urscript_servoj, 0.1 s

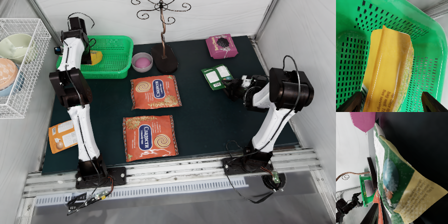R joints -15 113 33 48 -44 67, 405 -291 28, 76 52 -39, -33 -21 -92, 38. L joints 6 144 138 -52 -18 -88, 596 417 111, 47 35 -81, 85 5 52, 82. Camera -158 37 830, 47 -3 -88, -8 -100 -1
servoj([-0.2668, 1.9729, 0.5673, 0.8421, -0.7658, 1.1725]) # right
rq_move(149) # right
servoj([0.0996, 2.5129, 2.4035, -0.9112, -0.3139, -1.5339]) # left
rq_move(30) # left

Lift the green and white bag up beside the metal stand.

servoj([-0.2579, 2.0141, 0.5625, 0.8939, -0.7338, 1.2002]) # right
rq_move(212) # right
servoj([0.0962, 2.5753, 2.4703, -0.9878, -0.3443, -1.5314]) # left
rq_move(26) # left
